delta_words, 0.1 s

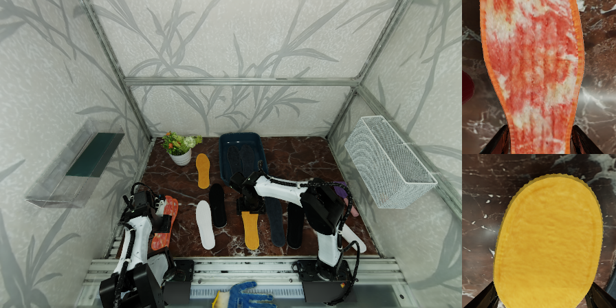R 87 835 342, 2 100 -6, 100 -2 1, 79. L -295 821 279, -1 98 22, 100 1 1, 57. Camera 878, 0 77 64, 100 0 0

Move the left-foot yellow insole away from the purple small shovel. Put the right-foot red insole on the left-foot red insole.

R left 7 up 6 away 1 tipaway 1 tipleft 1 close 13 L right 0 tipaway 1 close 15
